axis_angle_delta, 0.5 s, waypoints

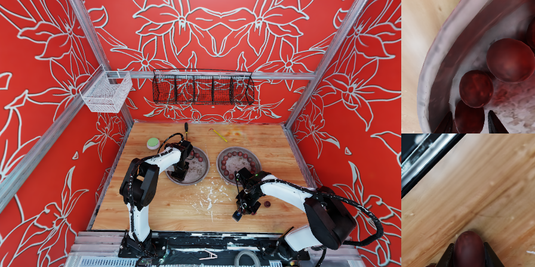R 154 -145 21, -22 19 -96, 68 73 -1, 28. L 325 165 26, -1 1 -100, 95 -30 -1, 39. Camera -92 60 861, 66 0 -75, 1 -100 1

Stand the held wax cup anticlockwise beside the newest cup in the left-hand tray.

right position: 1.4 1.7 8.0; rotation: 0.87 -0.33 -0.37 19.9; gripper: 2.3
left position: -2.0 -2.0 7.0; rotation: -0.32 -0.54 -0.78 21.4; gripper: 5.2
